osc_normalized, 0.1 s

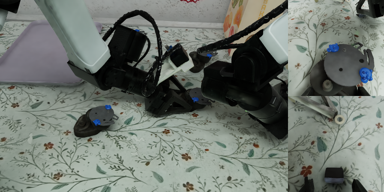R 229 -272 34, 34 -67 -66, -89 -45 0, 48. L 306 -68 21, 4 -90 -44, -100 -4 -1, 54. Camera -141 37 413, 76 -2 -65, -1 -100 3

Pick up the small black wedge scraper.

[-0.009, -0.004, -0.009, 0.003, 0.009, -0.013, 0.07, 0.000, 0.000, 0.000, 0.000, 0.000, 0.000, 0.72]
